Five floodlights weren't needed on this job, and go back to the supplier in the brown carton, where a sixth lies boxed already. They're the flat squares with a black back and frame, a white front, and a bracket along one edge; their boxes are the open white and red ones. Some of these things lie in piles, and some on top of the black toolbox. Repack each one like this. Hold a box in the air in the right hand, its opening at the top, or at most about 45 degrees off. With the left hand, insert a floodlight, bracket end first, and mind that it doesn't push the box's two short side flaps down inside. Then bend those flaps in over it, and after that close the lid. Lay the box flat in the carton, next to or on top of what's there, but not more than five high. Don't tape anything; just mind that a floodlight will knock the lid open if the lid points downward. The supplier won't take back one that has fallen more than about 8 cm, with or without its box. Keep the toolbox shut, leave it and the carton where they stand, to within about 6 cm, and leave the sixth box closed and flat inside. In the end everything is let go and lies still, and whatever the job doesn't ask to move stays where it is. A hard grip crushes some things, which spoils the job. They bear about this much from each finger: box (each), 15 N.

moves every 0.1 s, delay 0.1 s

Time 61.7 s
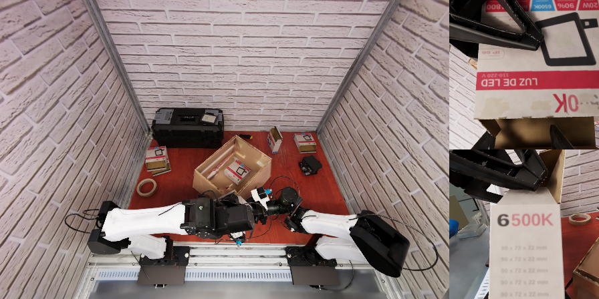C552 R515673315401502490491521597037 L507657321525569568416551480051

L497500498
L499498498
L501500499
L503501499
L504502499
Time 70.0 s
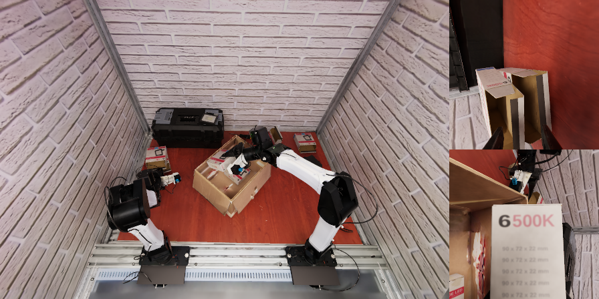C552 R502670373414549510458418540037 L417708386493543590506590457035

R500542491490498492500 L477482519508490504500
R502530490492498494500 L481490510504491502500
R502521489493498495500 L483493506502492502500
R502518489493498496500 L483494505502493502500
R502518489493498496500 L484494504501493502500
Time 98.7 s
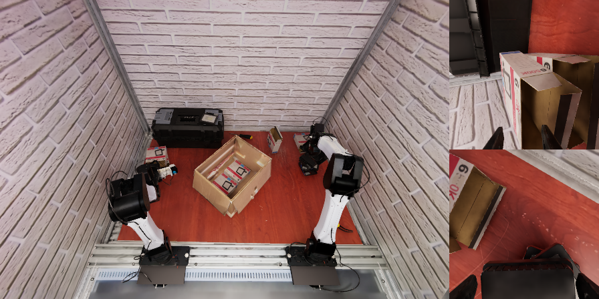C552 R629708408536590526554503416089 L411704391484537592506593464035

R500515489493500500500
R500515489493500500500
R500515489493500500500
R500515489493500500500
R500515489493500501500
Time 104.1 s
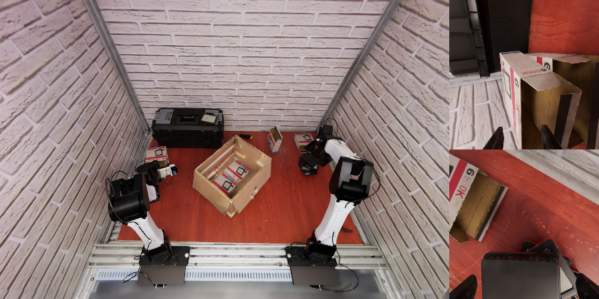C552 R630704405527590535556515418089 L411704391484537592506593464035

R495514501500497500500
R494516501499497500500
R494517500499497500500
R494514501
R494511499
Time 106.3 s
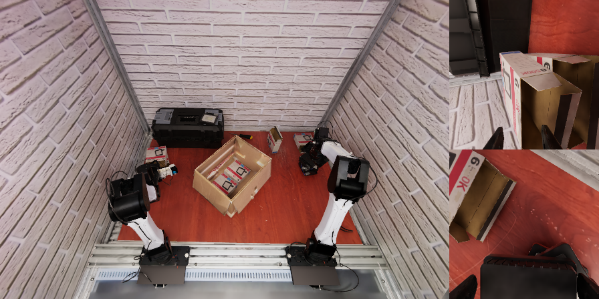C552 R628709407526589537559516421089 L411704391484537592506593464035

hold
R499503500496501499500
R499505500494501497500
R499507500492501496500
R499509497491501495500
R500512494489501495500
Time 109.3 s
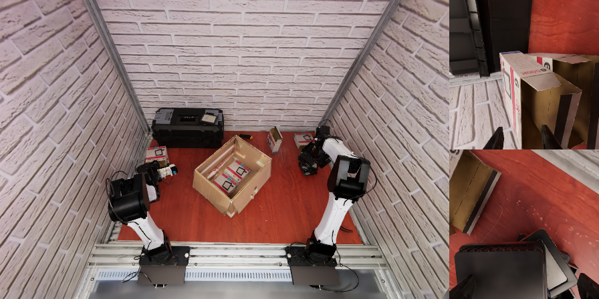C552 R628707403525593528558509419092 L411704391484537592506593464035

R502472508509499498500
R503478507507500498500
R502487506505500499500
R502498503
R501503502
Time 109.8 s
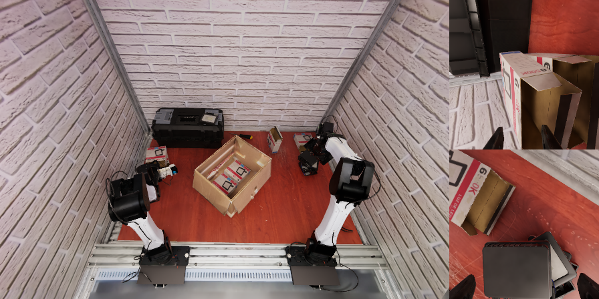C552 R628699405526590536559515420092 L411704391484537592506593464035

R502503501
R501503500
R501503500
R501503500
R501503500
R501503500
R500503501
R500503501
R500503501
R500503501
R500502501
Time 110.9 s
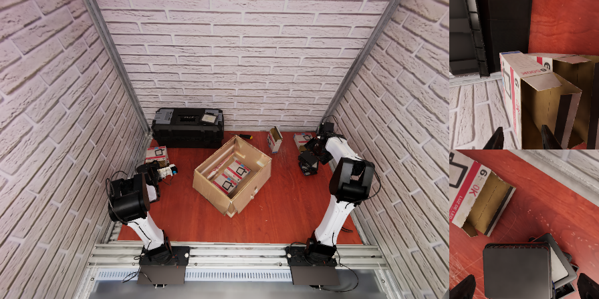C552 R628700405526590536558515420092 L411704391484537592506593464035

hold
hold
hold
hold
hold
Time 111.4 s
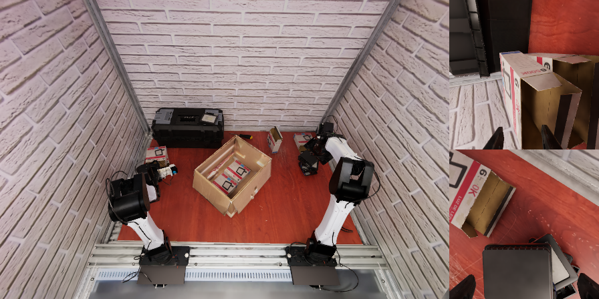C552 R628700405526590536558515420092 L411704391484537592506593464035

hold
R497499504493499495500
R495498510486498490500
R494498512480497486500
R489502505475497484500
R492512493475498486500
R498518484477499488500
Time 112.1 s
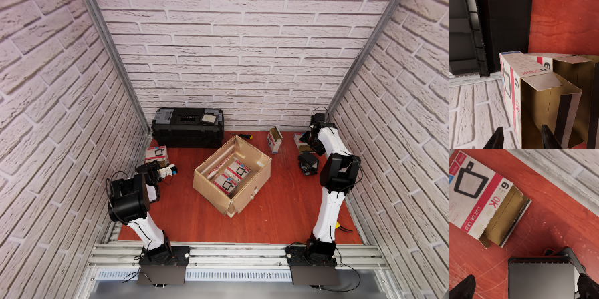C552 R625698417536590526562498422092 L411704391484537592506593464035

R502517478481500491500
R505514481487501493500
R504510485492501495500
R503509490495500496500
R502511490495500497500
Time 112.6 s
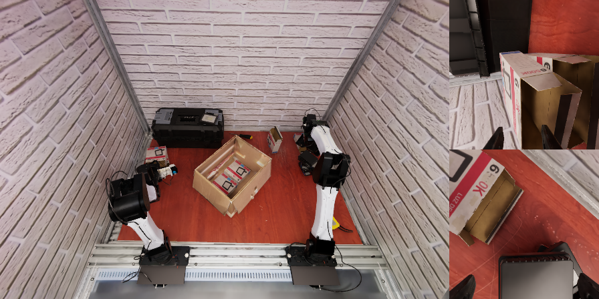C552 R625703413541590514562484423092 L411704391484537592506593464035

R501510493497500497500
R501509494498500497500
R501509495498500497500
R502505495498500497500
R502501497499500497500
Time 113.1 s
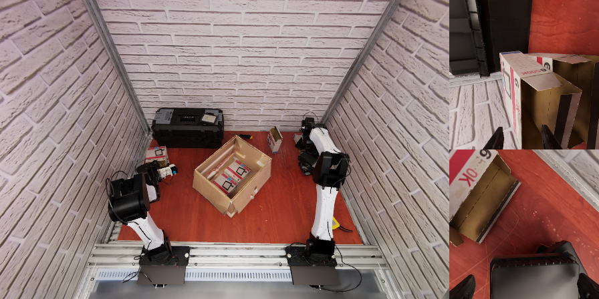C552 R625707413540591513562483423092 L411704391484537592506593464035

R502501495499500497500
R501501494498500497500
R501501494498500497500
R501497495498500497500
R502497495498500497500
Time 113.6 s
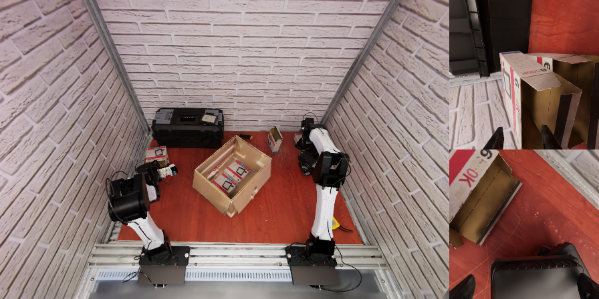C552 R625708413541590513562483423092 L411704391484537592506593464035

R502498495498500497500
R501498495
R500498496
R499496497
R499496498
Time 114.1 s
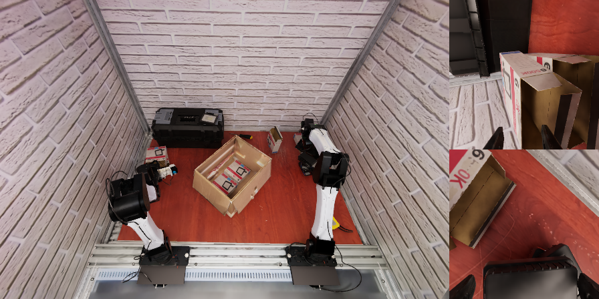C552 R627709411543589511561479423092 L411704391484537592506593464035

R498496499
R498495500
R499495501
R499495501
R500495501
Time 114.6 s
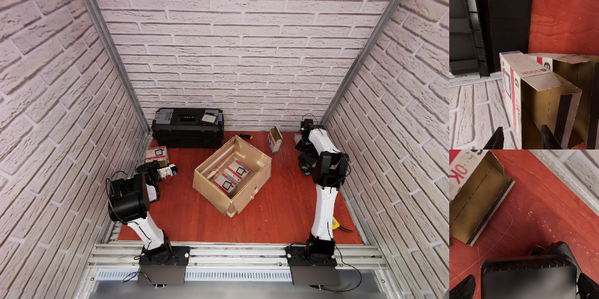C552 R626709411543589510561479424092 L411704391484537592506593464035

R500497501
hold
hold
R502501498
R503501496
R505501495
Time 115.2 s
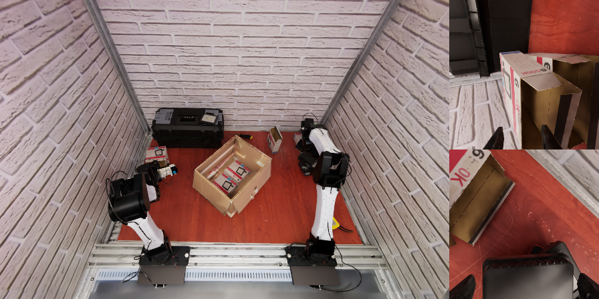C552 R626708410543590510561479424092 L411704391484537592506593464035

R506500497
R505499500
R504500501
R504500502
R505501502
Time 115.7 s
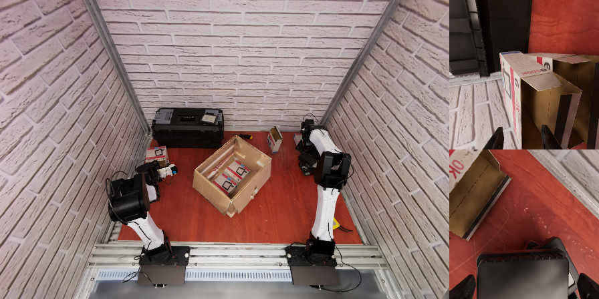C552 R626708409543589510562479425092 L411704391484537592506593464035

R505501502
R505501502
R504501501
R502501501
hold
hold
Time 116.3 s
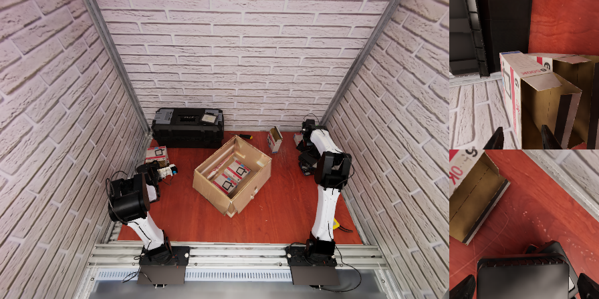C552 R627708410544589511562479424092 L411704391484537592506593464035

hold
R500502499502500503500
R500505499505500504500
R500506499506500506500
R500505502507500506500
R499507505509500507500
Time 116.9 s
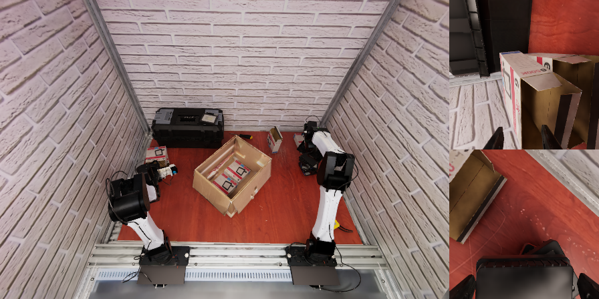C552 R628709408540590514562485423092 L411704391484537592506593464035

R498509505510499507500
R497508506510499507500
R497504508507499505500
R497501509505499503500
R496500508503499502500
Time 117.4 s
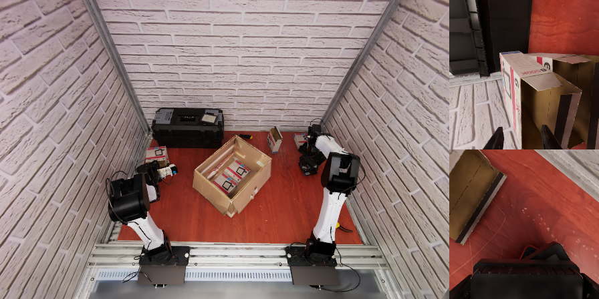C552 R628712408535591521562495421092 L411704391484537592506593464035

R496500506503499502500
R496501506
R496501505
R497501502
R497501501
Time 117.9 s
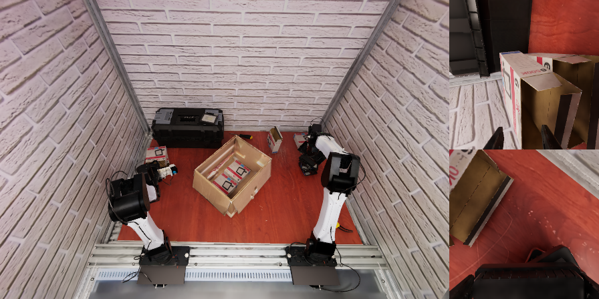C552 R628712409533591524562498422092 L411704391484537592506593464035

R498501500
hold
R499500500499500500460
R499500499499500500460
R500500499499500500460
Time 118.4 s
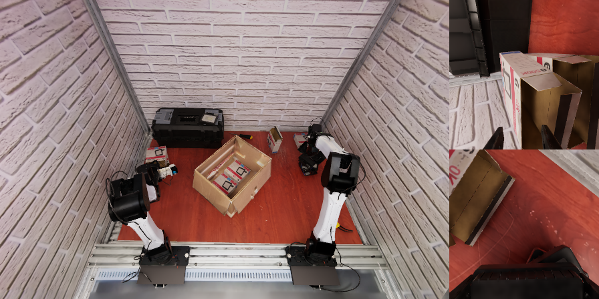C552 R628712409533591524562498422090 L411704391484537592506593464035

R500500499499500500460
R500501499499500500460
hold
hold
hold
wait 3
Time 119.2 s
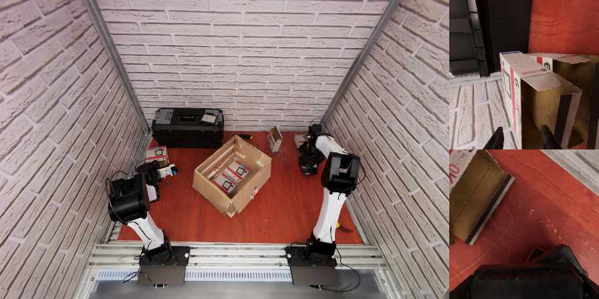C552 R627712409533592523562498422090 L411704391484537592506593464035

hold
hold
hold
hold
R501495502
R501490502
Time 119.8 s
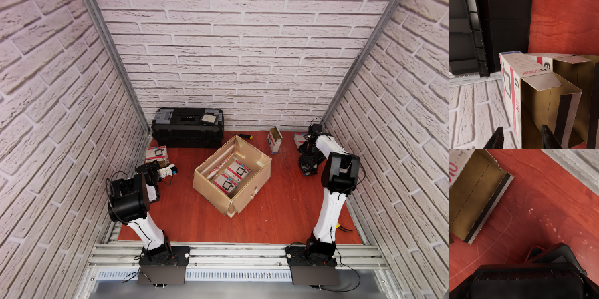C552 R627711409532592523562498422090 L411704391484537592506593464035

R494481493499493500490
R487475482496485500490
R478474467493474501490
R470470458492467502490
R465476455493461502490
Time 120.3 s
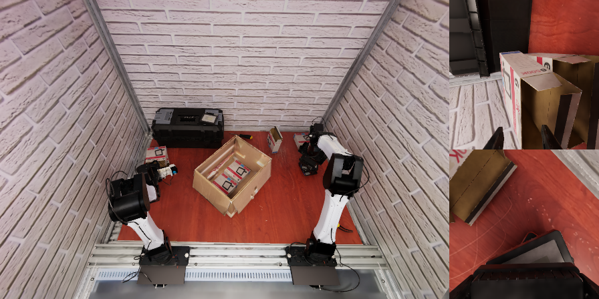C552 R623705401527594522575494434090 L411704391484537592506593464035

R462484456494458502490
R462495455494456503490
R462499458495456503490
R463501460496455503490
R462501461498455504490
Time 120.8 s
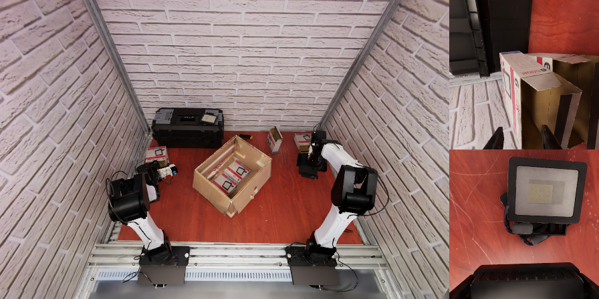C552 R611703381512597521597492479090 L411704391484537592506593464035

R461503460498455504490
R461505459499455505490
R461506458500454505490
R461507457500454506490
R460507456501455507490
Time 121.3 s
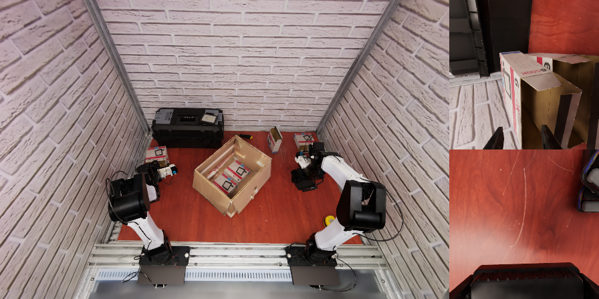C552 R599705364497598518595497532090 L411704391484537592506593464035

R459508455501455507490
R459509452501455508490
R459510451502455509490
R460510449502456510490
R459510448502456510490
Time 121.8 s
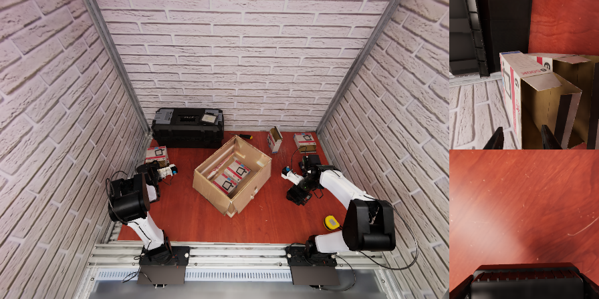C552 R586708347482597514565501576090 L411704391484537592506593464035

R458510447502456511490
R458510446502456511490
R459511444502457512490
R460511444502458513490
R467517452501465512490
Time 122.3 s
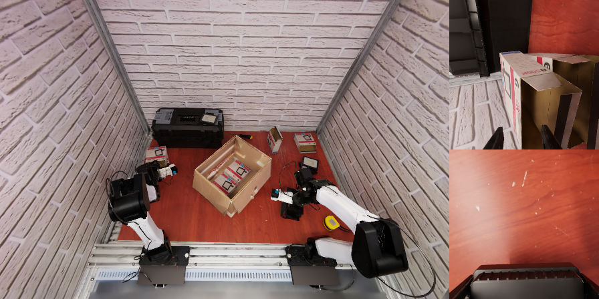C552 R572711329468595505516500599090 L411704391484537592506593464035

R473523461501472511490
R482523475499483509490
R488520486500491508490
R491511494500496507490
R492507494499497506490
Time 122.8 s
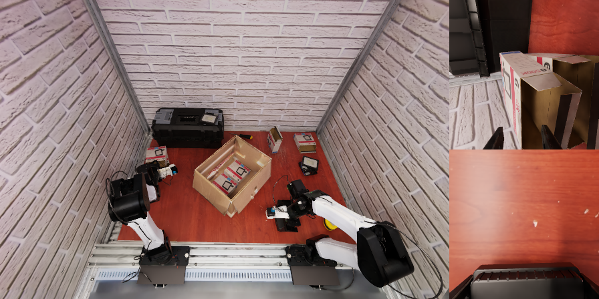C552 R567719321463593499494499600090 L411704391484537592506593464035

R493504493498498505490
R494504490497498504490
R495504489496498504490
R495504488496498504490
R496503490496499503490
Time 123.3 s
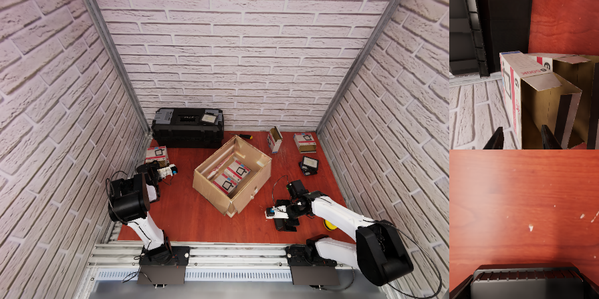C552 R566719321461592499492498600090 L411704391484537592506593464035

R497502493497499502490
R498500496
R500500498
hold
hold
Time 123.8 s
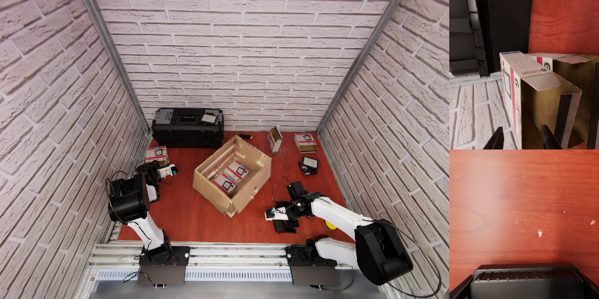C552 R565719320459591497491500600090 L411704391484537592506593464035

R501503500
R501506500
R501508500
R500508501
R500507503
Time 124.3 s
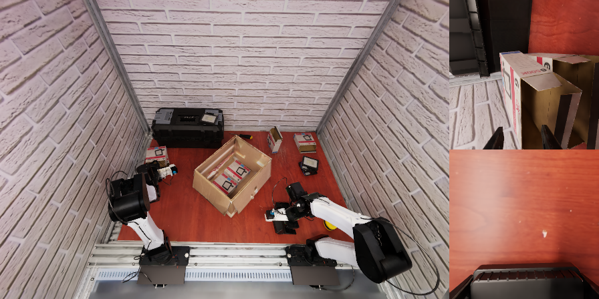C552 R566722319459591495491501600090 L411704391484537592506593464035

R500508504
R500508504
R500500500
R500500500
hold
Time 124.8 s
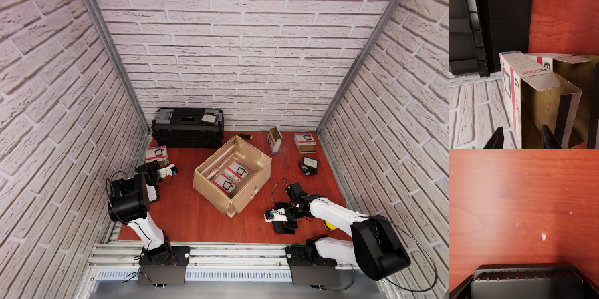C552 R565722319458591496491500600090 L411704391484537592506593464035

hold
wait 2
L497502502501500500500
R502500501 L494505504502500500500
R502500501 L491507506503500500500
R502500501 L489507507504500501500
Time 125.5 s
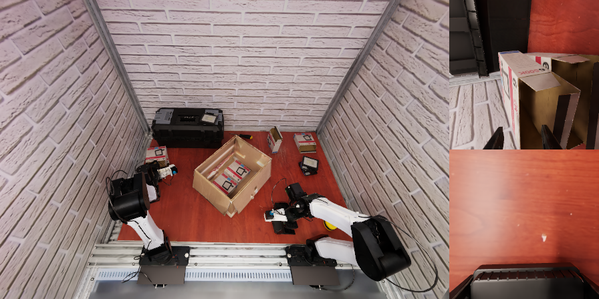C552 R565722319458591496491500600090 L410706391483538591506593463035

L491500513505501501500
L494493518505501502500
L495491522505501502500
L496493521503501501500
L497498519
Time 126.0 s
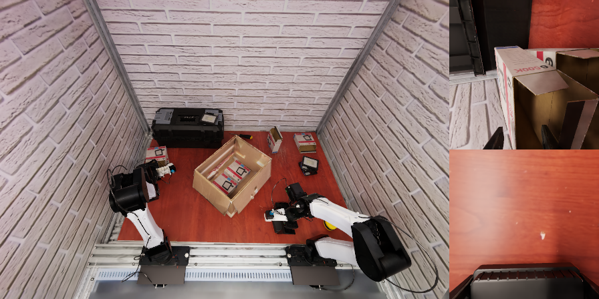C552 R565722319459591497492500600090 L407706396483534593506594467035

L497500516
L499504512
L501507507
L501509503
L501508502
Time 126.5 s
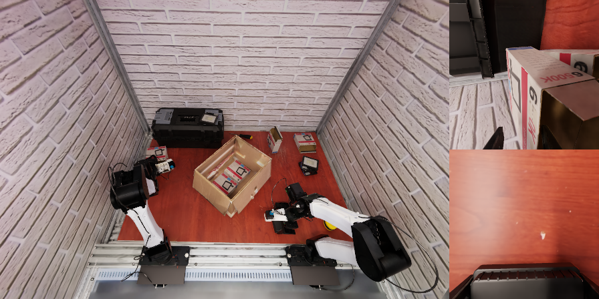C552 R565722319459591497492500600090 L406704400483532593505595469035

L501507501
L501506502
L500506502
L500505502499500499477
L500504500499500500477
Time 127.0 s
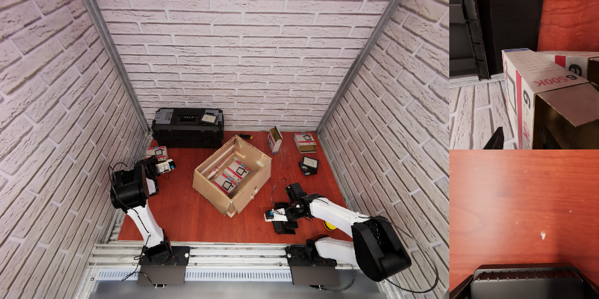C552 R565722319459591497492500600090 L406706401483533593505594467025

L500501500500500500487
hold
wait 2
L500497501504500501500
L500495502507500501500
L499491503511500502500
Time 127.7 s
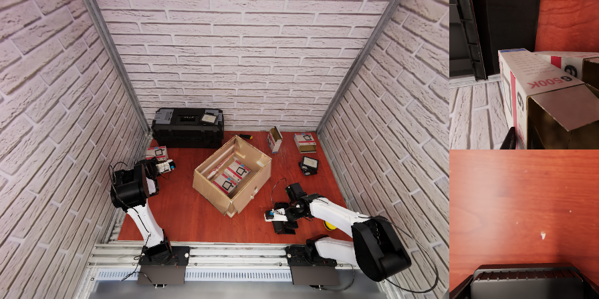C552 R565722319459591497492500600090 L406706401483532593505595468013

L500489503513500502500
L500486502514500502500
L501484501515500503500
L502485500512500502493
L502487499509501502493
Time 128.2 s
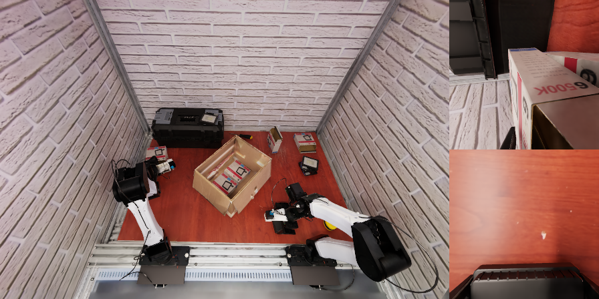C552 R565722319459591496492500600090 L405705403482520596503598480008

L502489498506501501500
L502497497
L502499497
L502499497
L502499497
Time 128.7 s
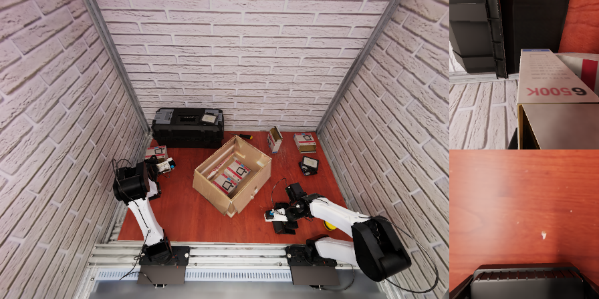C552 R565722319459591496492500600090 L405703403482516597502599484003

L501499498
hold
hold
hold
hold
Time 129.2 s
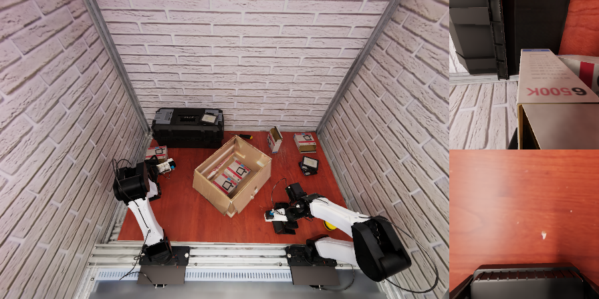C552 R565722319459591496492500600090 L406702403483515597502599485003

hold
hold
R500500501500500501514 L500495500
L500489500
L511476497500501492500
L521462493500504484500
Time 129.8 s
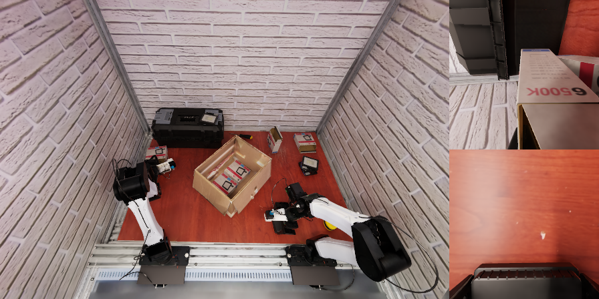C552 R565722320459591497491500600092 L406702402483516597504599484003

R499498499 L534453490499506474500
R499494499 L545456488498508466500
R499487499 L551470485492509460500
R499481498 L553482483488509456500
R499474500501500501479 L551485482484508455500
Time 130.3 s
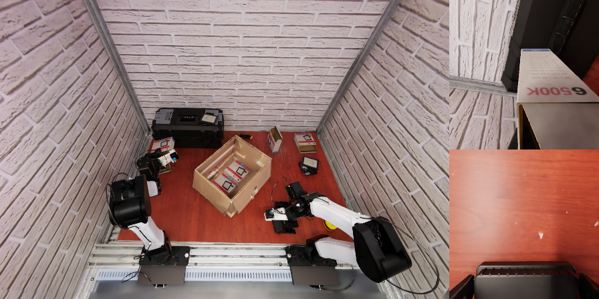C552 R565719320459591497491499600092 L423681399499515599537592486003

R498471501501500501479 L551484481482507455500
R491466521509502505483 L551481481481506456500
R484461541517504508483 L551474482481505456500
R478454554523505511483 L551471482480504457500
R474447561527506514490 L551470481478503458500
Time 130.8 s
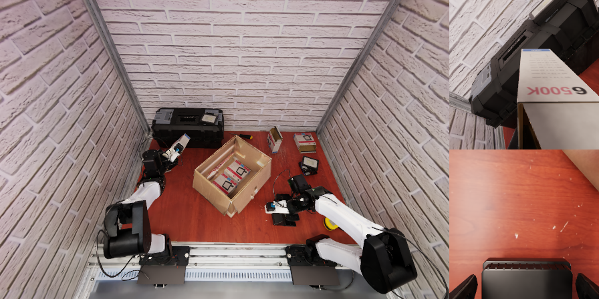C552 R562707329455589509493486599089 L443671393520527594575558468003

R473439562529506516490 L551470480476502459500
R472432560530506518490 L551470478474502460500
R473425554532505520500 L550469477472501461500
R474421547532504521500 L549468476471500463500
R475419543533503523500 L549467475469498465500
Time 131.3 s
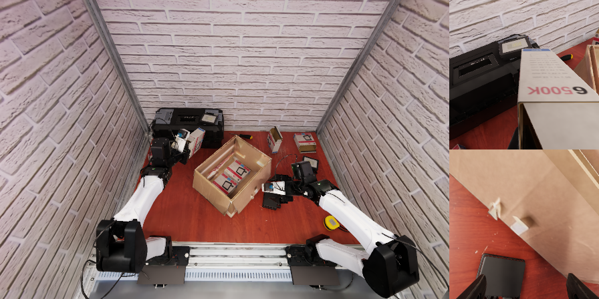C552 R553685350442570541505452588072 L465658388540536584589506455003

R500500500500500500500 L500500500500500500500
R500500500500500500500 L500500500500500500500
R503509495496500498500 L492509502501499504500
L503490499
R500497502 L503483499504501501500
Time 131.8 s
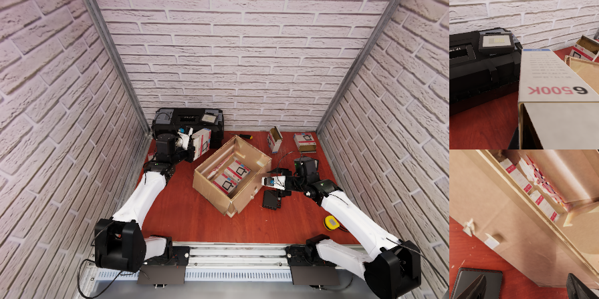C552 R552680352439565545507448585072 L470659387544540580589494454003

R499497502 L500484499504500501500
R499497502 L500484499504500501500
R503506501499502501521 L500484499504500501500
R507515500496503501521 L500485499503500501500
R512529497490504503512 L499489499
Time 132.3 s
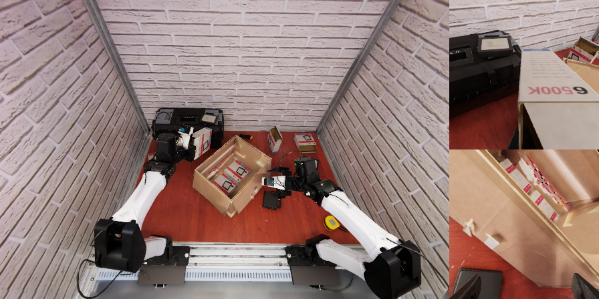C552 R552681352439565545507448585092 L470656387545538581589494454003

R516539495486505504500 L499494498
R515541495485504505500 L499499498
R512540494485503507500 L499502499
R509534494487503508500 L499502500
R507529494489502508500
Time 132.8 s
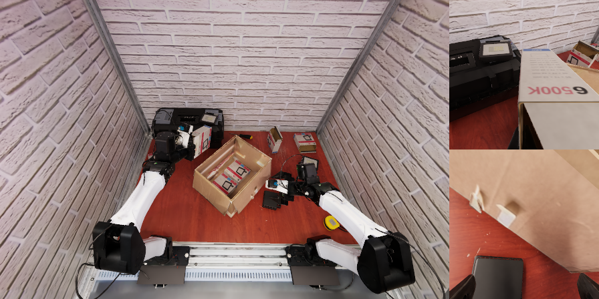C552 R560696350440571537516466592092 L470654387544538581589495454003

R505523495491502507500
R503517496494501506500
R502515496495500505500
R501514496495500505500
R502514496495500504500
